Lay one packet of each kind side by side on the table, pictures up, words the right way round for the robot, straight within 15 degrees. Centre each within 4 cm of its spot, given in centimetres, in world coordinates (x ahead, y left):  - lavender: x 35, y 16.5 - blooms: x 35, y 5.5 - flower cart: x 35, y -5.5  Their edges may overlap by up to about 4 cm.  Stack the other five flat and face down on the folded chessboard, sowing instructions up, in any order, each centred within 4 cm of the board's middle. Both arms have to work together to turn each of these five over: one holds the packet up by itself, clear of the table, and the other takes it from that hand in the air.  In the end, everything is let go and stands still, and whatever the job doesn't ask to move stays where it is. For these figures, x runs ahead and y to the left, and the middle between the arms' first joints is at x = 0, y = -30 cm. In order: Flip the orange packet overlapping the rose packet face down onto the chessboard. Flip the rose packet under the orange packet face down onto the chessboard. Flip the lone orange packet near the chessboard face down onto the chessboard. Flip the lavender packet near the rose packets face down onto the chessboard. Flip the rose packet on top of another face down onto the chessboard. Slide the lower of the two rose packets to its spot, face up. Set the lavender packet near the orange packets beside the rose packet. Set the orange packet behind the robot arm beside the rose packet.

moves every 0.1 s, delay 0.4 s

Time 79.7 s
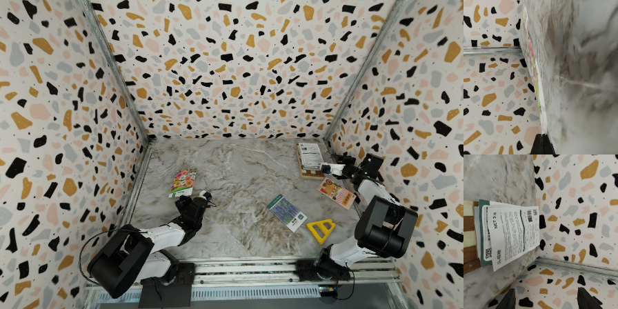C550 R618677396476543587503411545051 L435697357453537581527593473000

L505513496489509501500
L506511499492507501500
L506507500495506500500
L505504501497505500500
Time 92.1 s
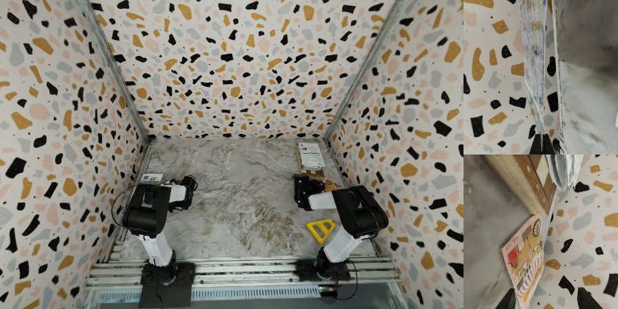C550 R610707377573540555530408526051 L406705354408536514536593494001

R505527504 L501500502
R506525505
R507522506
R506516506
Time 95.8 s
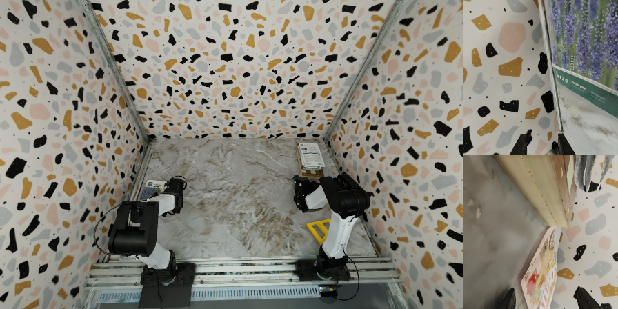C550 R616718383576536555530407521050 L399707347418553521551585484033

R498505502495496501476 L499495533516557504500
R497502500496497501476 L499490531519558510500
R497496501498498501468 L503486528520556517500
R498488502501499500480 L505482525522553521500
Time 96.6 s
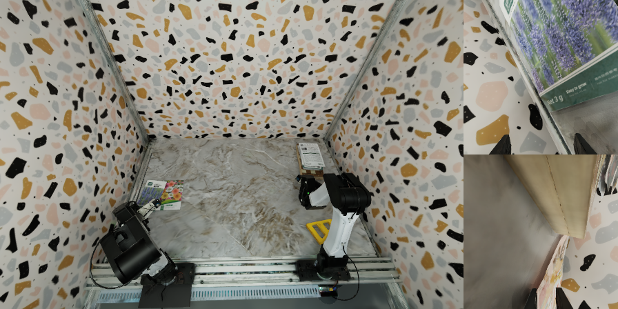C550 R621721385573542554531409529004 L387715349463558573538581455050

R488451504506496499500 L508487508507511507500
R479436504507492499499 L506492505505507504500
R460426501508484499499 L505495503504505502500
R443426498507477499499 L504495503504504502500
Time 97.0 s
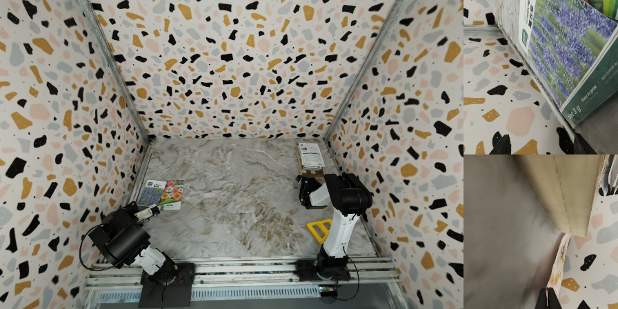C550 R620720383573544553531411533003 L388711353477543587514590459050

R427440493504470499499 L504497501503503501500
R420453489503466499499 L503498500
R415469487502464499499 L502500500
R412478486502462499499
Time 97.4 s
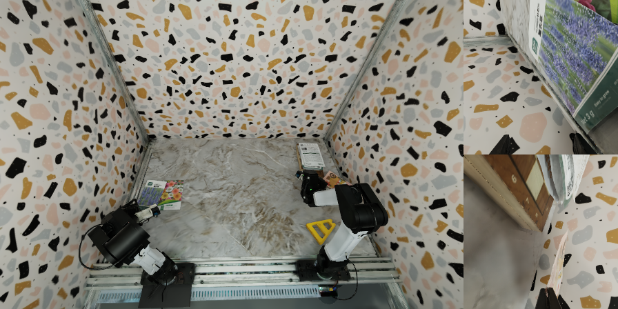C550 R611703384564542564527409532002 L389710354479540589511591461050

R410482487504462500499 L501502499
R409482488505461502499 L501502499
R409481489507461503499
R408477490508461505499
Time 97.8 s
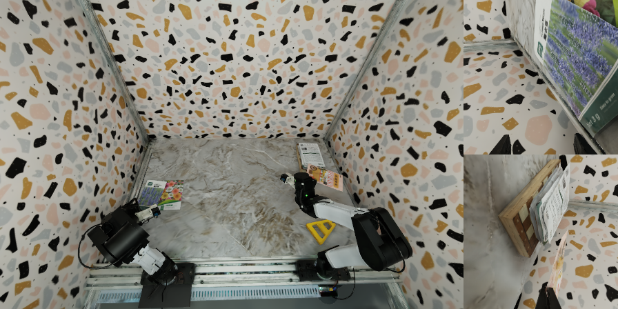C550 R585694379535543583512410542002 L389709354480538590509592463050

R405475490510461506500
R403475490509460507500
R400471490510460508500
R397463492511459511500
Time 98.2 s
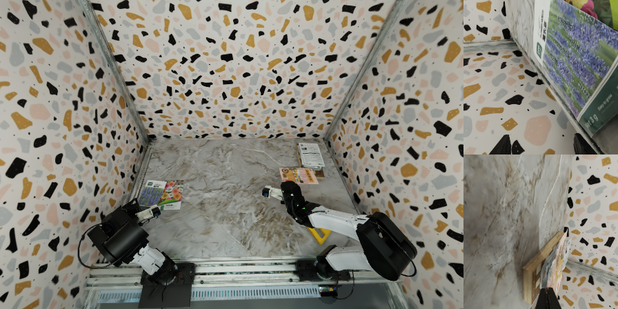C550 R554697372494548587490413547002 L390709354480539590509592462050

R392458492511458513500
R392458490510457513500
R392463487510457513500
R393468483509456512500
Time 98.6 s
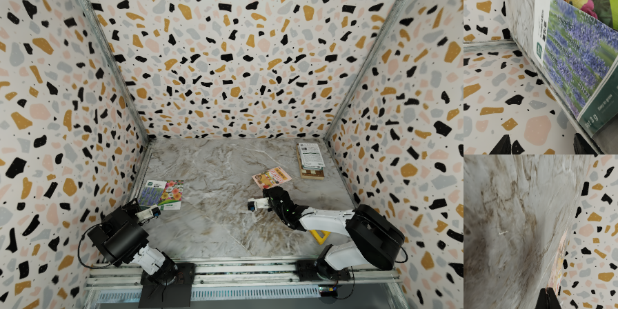C550 R531701367465552578473415544002 L390709354480539590509592462050

R396481480509457512500
R399489479508457512500
R410496479508461512500
R420498480508465512500
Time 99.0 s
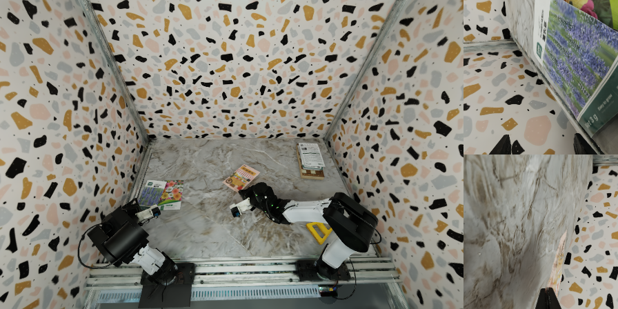C550 R498702363431550552460414531002 L390709354480539590509592462050

R438489483508473512500
R451482487508479512500
R467471491508487512500
R476467495508492511500
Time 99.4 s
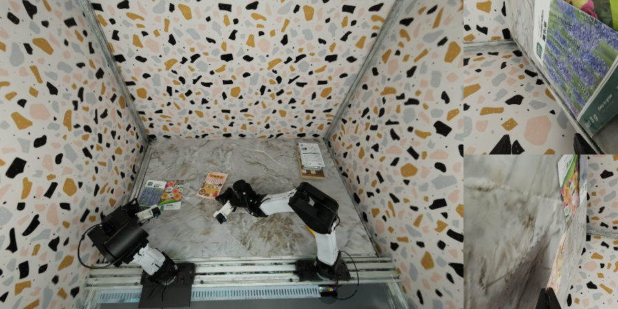C550 R477712359417550526454414519002 L390709354480539590509592462050

R482467496508495510500
R483468498508496510500
R483468499507497510500
R483468499507498509500
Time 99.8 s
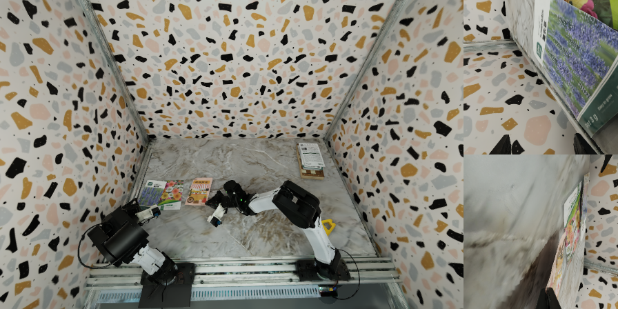C550 R469716356413548513454412513002 L390709354480539590509592462050

R485471500506498508500
R490477500505499506500
R496484502504500504500
R499489502502501503500
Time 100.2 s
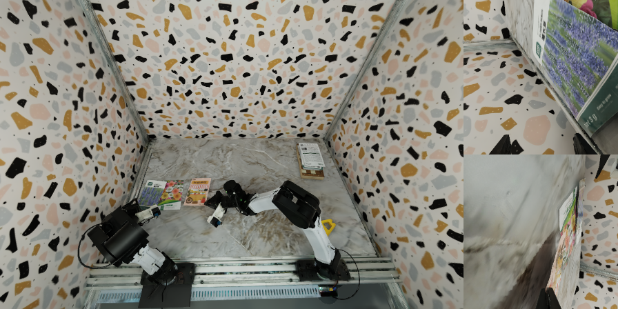C550 R466713356411544512457410509002 L390709354480539590510592462050

R500491502
R501493501
R501495501
R501498501
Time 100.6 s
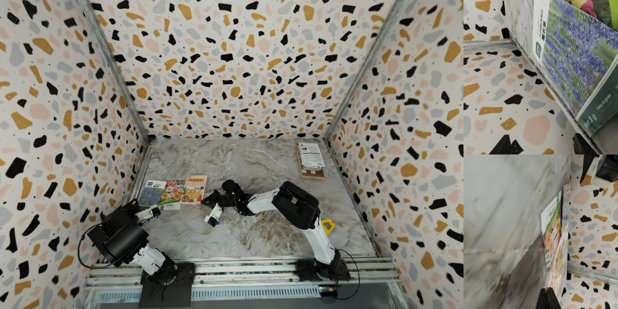C550 R464710356409540512461408506002 L390709354480539590510592462050

R502502500
R502504500
R502504500
R502504500
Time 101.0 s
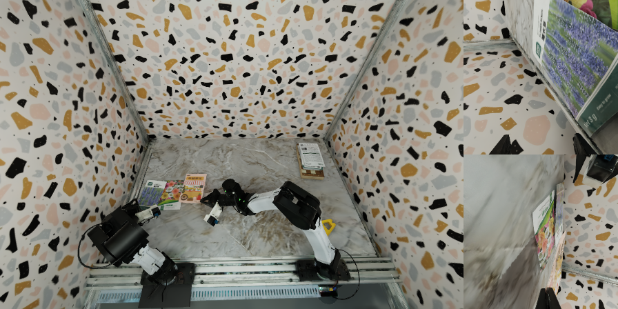C550 R464707356408538513462408505002 L390709354480539590510592462050

R502504500
R502504500
R501503500
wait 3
R501510499500495496500 L503500496499498500500
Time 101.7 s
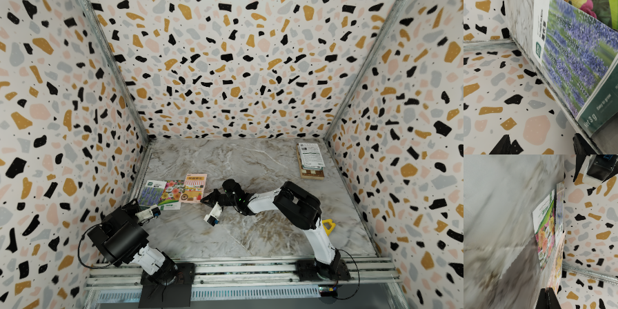C550 R464708356409539513462408506002 L390709354480539590510592462050

R502519499499490492500 L506500492497496499500
R502527499499490490500 L511500485496492499500
R500532499499492490500 L513500481495490499500
R502542499498494490500 L513503481494490498500
R502548497497496489500 L509506483494490497500
R503540497498496492500 L505507489495493497500
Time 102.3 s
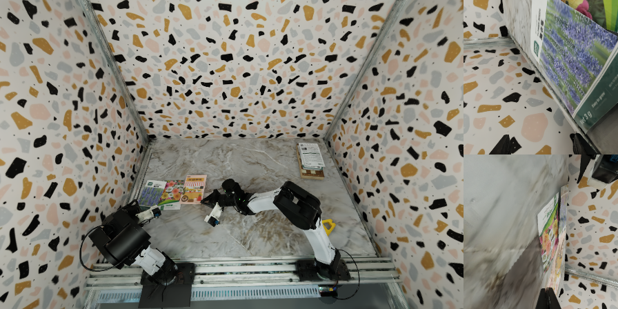C550 R464709356410542509458409503002 L392708351476540588511592461050

R502528499499497494500 L503509492496496496500
R499514501500497496524 L501508496497498497500
R495507501499498497524 L501505498
R500503501499498497532 L501502499
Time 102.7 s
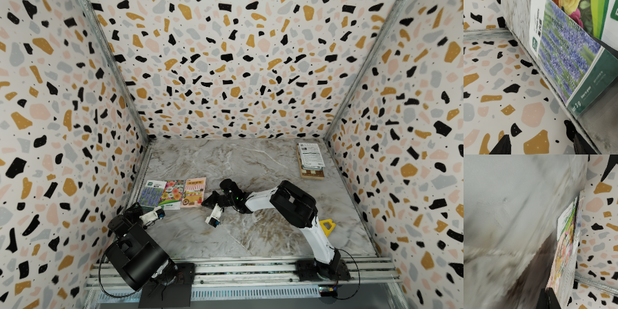C550 R465718355413549507451413504002 L394708347469543585514590460050

R507502501499498497516 L500502499
R516494499499498497518
R522483497499498498511
R521476498500498499506
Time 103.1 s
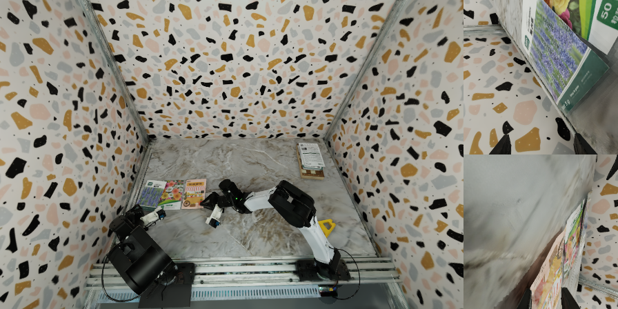C550 R464718356413550506450413503036 L395709346469545584517589458050

R516474499
R521476501499502498500
R532479501498506496500
R551478507497514494500
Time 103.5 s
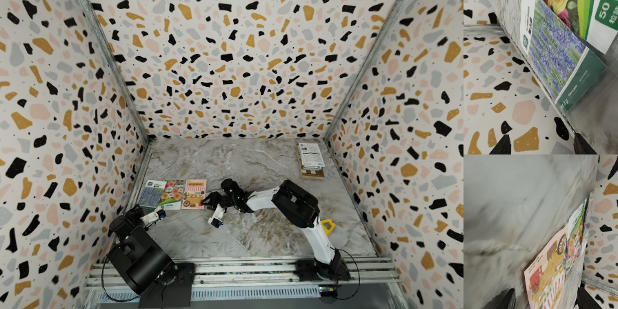C550 R469714355414551507449414504050 L395709346469546583517589458050

R563476516497522494500
R572479523496528493500
R576484525495532492500
R580490525494534491500
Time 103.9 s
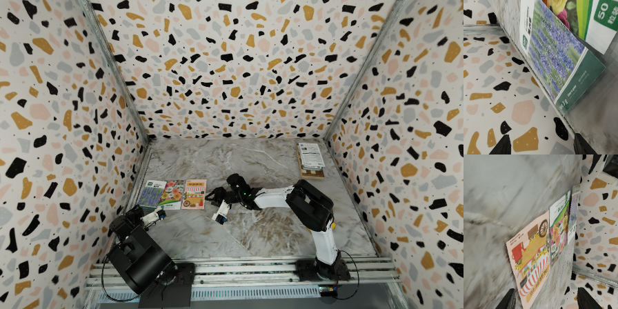C550 R477704356415551512449414506050 L395710346469546583517589457050

R582493524493535491500
R583494524492535491500
R584495523491536492500
R578498520490533492500
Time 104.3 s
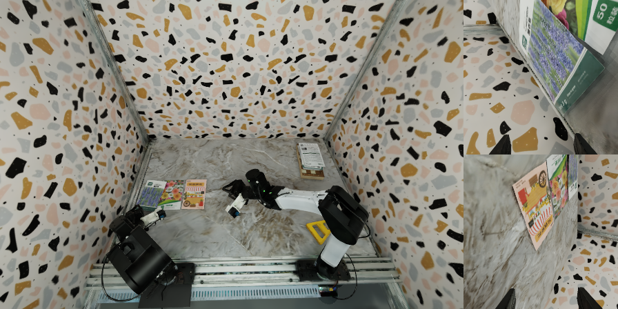C550 R499693363424554536451416521050 L395710346469546583517589457050

R571501515490530493500
R554506510490522493500
R540507506491516495500
R523507502494509496500
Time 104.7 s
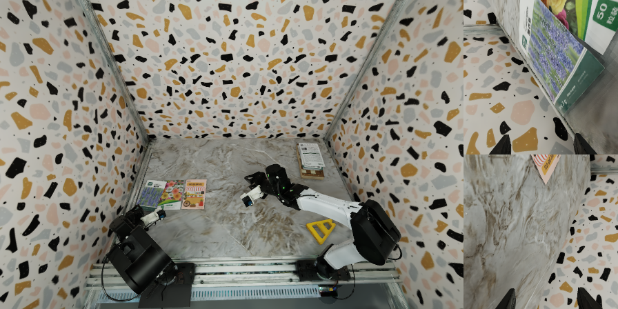C550 R524685372443557559459418540050 L395710346469546583517589457050

R512503501496505497500
R505499501498503498500
R503499502
R502498503
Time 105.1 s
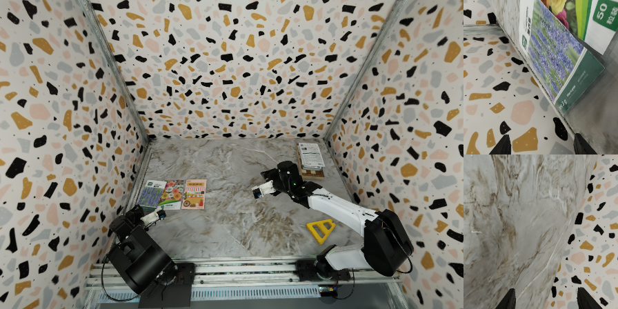C550 R538686374458564564464423553050 L395710346469546583517589457050

R502497503
R500497503
R500498502
hold
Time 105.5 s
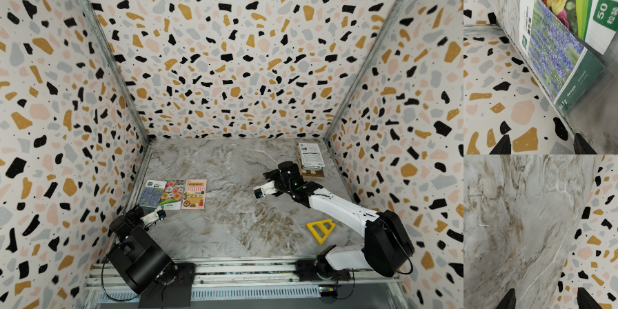C550 R539686374460566564464425555050 L395710346469546583517589457050

hold
R500502500
hold
hold
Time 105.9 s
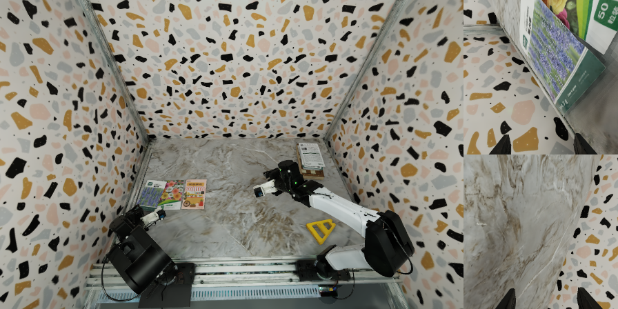C550 R539685374460566564465424555050 L395710346469546583517589457050

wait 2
L500504501
L500509503
L500512504
L500510505
L497504506503499503500
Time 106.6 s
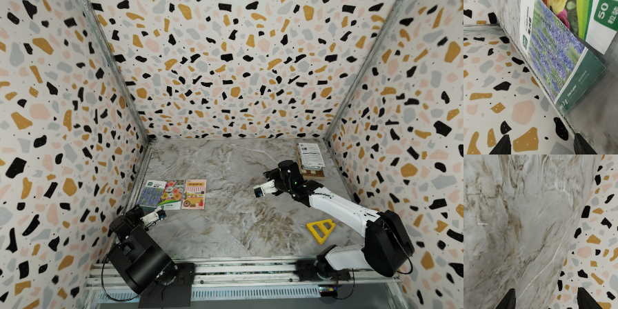C550 R539686374460566564464425555050 L395711346470546583517589457050

L495501507503499503500
L494500507503499503500
L495499507503499503500
L495503507503499503500
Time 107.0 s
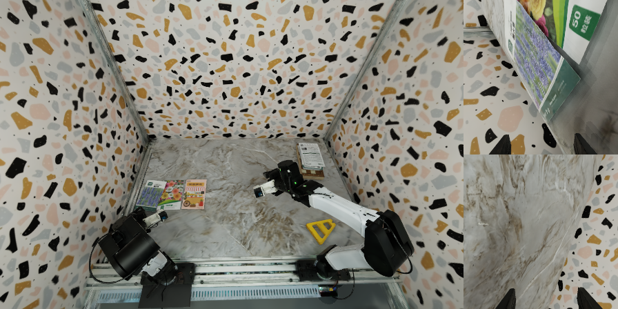C550 R539686374460566564464425556050 L396717347471549582519587455050

L495506507503499503500
L494506509
L495508509
L495507512
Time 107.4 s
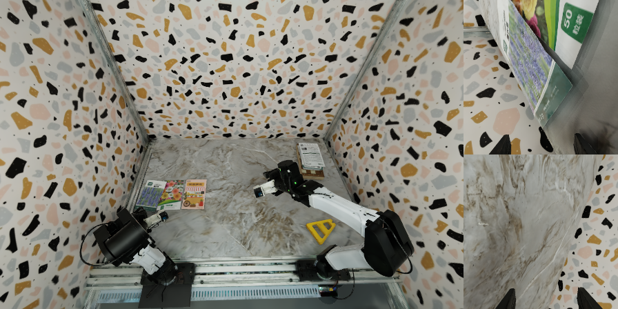C550 R539686374460566564464425556050 L395718348470547583518588456050

L495509514497498497500
L494509515497498496500
L493508516497498496500
L494508511496497496500
